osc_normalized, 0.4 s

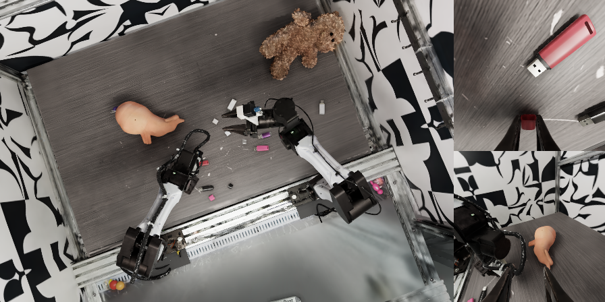R 309 -73 253, 27 96 -9, 95 -28 -15, 34. L 196 130 18, 0 1 -100, -78 -63 0, 17. Camera 172 -28 1389, 5 -1 -100, -34 -94 0

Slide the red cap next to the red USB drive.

[0.000, 0.000, 0.000, 0.000, 0.000, 0.000, 0.24, 0.000, 0.000, -0.012, 0.000, 0.000, 0.000, 0.78]
